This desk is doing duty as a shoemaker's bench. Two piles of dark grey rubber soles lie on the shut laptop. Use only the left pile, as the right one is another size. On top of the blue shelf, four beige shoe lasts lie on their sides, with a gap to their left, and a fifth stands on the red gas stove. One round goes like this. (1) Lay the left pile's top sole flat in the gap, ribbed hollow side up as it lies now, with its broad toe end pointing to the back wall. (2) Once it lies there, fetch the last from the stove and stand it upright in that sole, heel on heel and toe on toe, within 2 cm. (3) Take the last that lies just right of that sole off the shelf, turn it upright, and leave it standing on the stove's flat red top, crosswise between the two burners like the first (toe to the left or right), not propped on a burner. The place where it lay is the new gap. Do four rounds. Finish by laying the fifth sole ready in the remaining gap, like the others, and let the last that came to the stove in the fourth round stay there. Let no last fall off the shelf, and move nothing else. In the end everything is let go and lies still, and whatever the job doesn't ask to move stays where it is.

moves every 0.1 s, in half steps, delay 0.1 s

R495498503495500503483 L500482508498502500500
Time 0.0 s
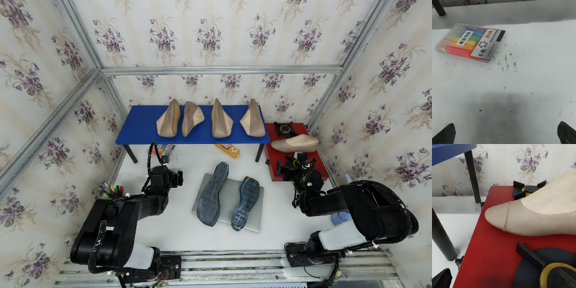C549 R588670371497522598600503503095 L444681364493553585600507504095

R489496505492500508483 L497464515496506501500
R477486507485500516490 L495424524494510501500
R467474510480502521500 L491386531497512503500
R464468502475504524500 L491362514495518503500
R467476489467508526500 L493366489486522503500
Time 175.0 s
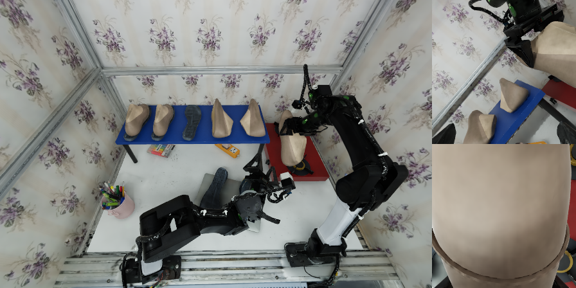C549 R579634382473588538596525510076 L545628343536480591566575490094

R417382468509546566490
R428390472509538557490
R434396474510530551490
R442402479512522544490
R449404483515516538490
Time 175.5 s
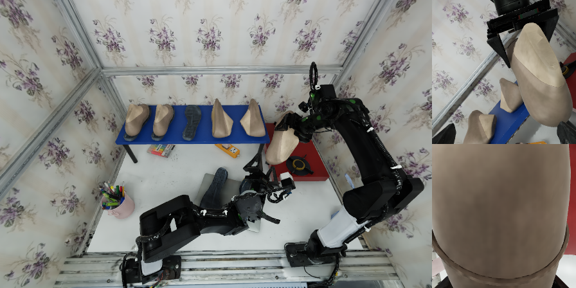C549 R569627374460582540582552476076 L545628343536480591566575490094

R457410489521508528490
R464416494525502521490
R466418495527498518490
R469418497528496516490
R469418497530494514490
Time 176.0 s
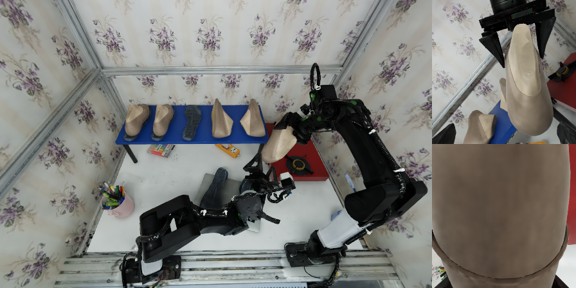C549 R567626373457581540577556469076 L545628343536480591566575490094

R470418497530494514490
R473424498527494512490
R482442500521496510490
R491466506513498505490
R498484511508500500490
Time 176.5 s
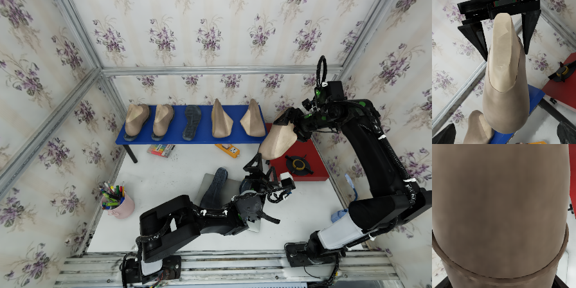C549 R563618372451574547574563477076 L545628343536480591566575490094

R502496510
R501498506
R501502506
R503504503
R503506503
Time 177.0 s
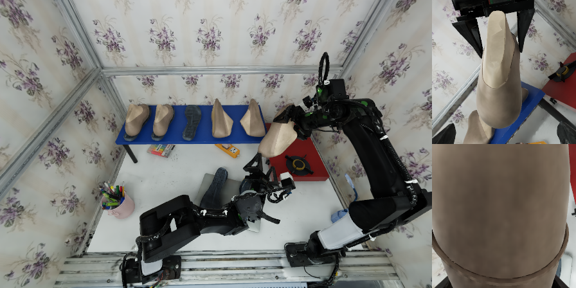C549 R563616373451572549574565479076 L545628343536480591566575490094

R503506503
R503506503
R503506503
R503506503
R500506502
R500504502
R500504502
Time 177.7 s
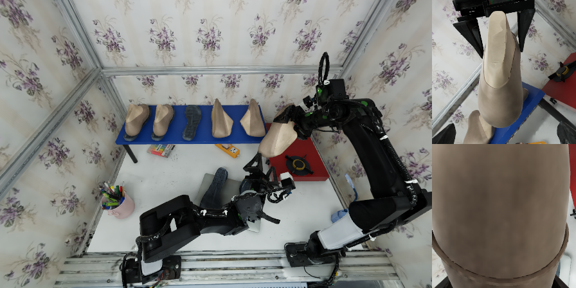C549 R563616373452572549574564479076 L545628343536480591566575490094

R500504502 L508486517500504498500
R500504502 L514474536497506497500
L525466556497506495500
L529460573499504494500
L531474571
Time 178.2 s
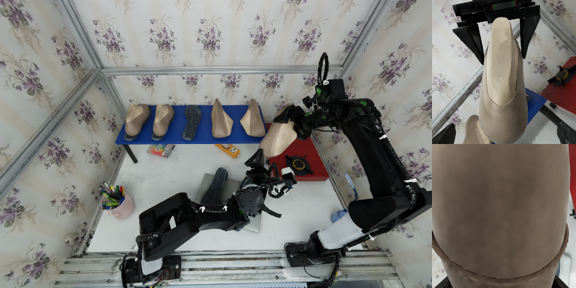C549 R563616373452573549574564479076 L547624347538480590567573488094

L533494562
L530500549
L524496540
L514494525
L506494517
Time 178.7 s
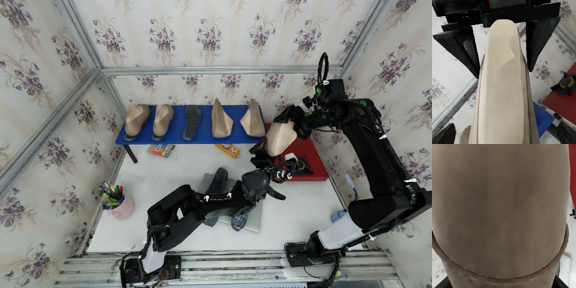C549 R563616373452573549574564479076 L552622357539481590567573487094

L503494514
L503494512
L501492512
L501492512
L498494511500498498460
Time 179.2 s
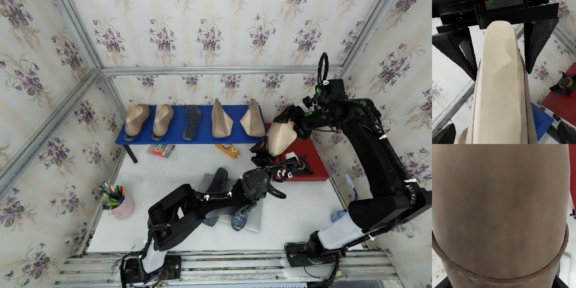C549 R563616373452573549574564479076 L553622358540481590566573486094

L499498506500498498460
L500500502500498500460
L500500502500500500460
L500500500500500500460
L500500500500498500460
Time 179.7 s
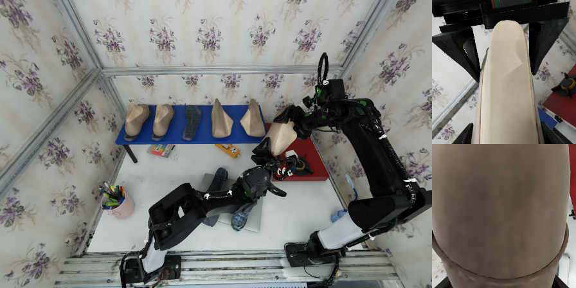C549 R563616373452573549574563479076 L553622359539481590567573486060

hold
hold
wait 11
R498500499499500502519
R497500497499500502519
R498500499498500500518
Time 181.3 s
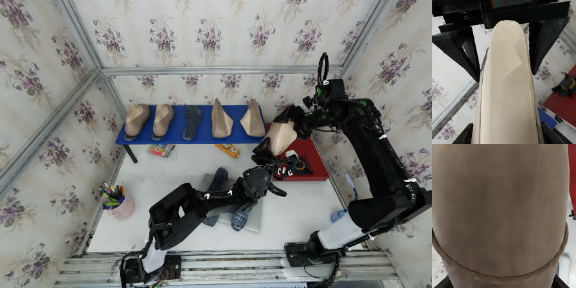C549 R563615373451572549573565479093 L553625360537483591565574487060

R503508497 L499480494505504495490
R503508497 L502464491506508490490
R501510498 L502462489508508490490
R501508498 L502462489508508490490
R513492487 L502464489508508490490
R525476476 L502464489508508490490
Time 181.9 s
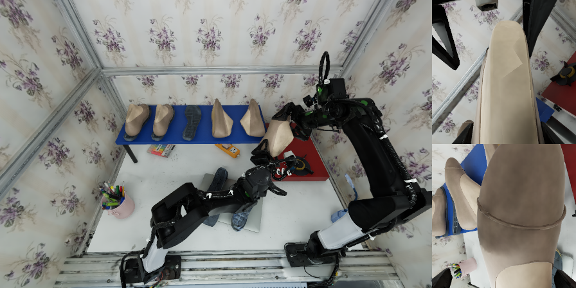C549 R563615373451572550573565479094 L552627361536486592564576487060

R537460463 L502466489506506490490
R545454455 L499476494503504495490
R543462455494498499500 L493484497
R539476456489498498500 L490488500
R533500464485498497500 L467480489494492491490
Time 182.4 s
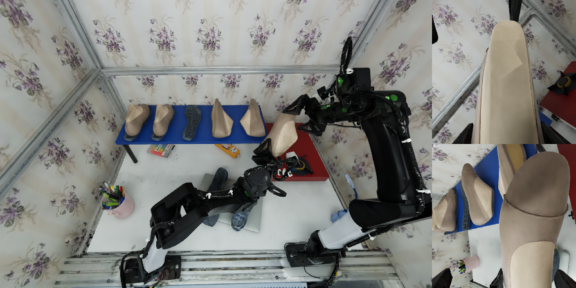C549 R568602368450568554573567484094 L554624359542482589565575485060

R529514473483500496500 L448472477489492486490
R521528485481500496500 L414468456481490478490
R517532492483500496500 L391466445473488471490
R514534497485502495500 L364468464462482461490
R514532499485502497500 L350476491454478453490
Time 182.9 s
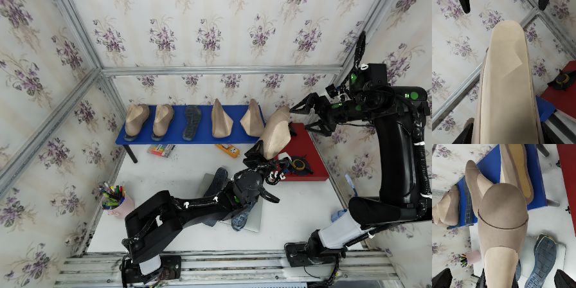C549 R571598363449569552573566484094 L540615349540486591572566478060

R515530501487504497500 L353486540445472449490
R515530503487504497500 L359504582439468448490
R511526504489502496500 L381520614435466451490
R509524504491502496500 L402520625435466451490
R507518503493502497500 L427516618442472452490
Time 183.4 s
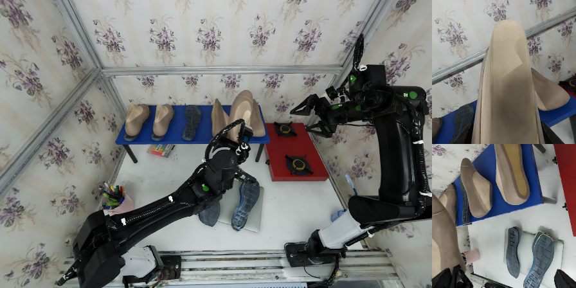C549 R572601363450571549573565481094 L511603361520502598594528480060

R506508501 L442520614448474454490
R504502499 L452540603452476462490
L454554595455476467490
L456554578461478472490
L456544568468478477490
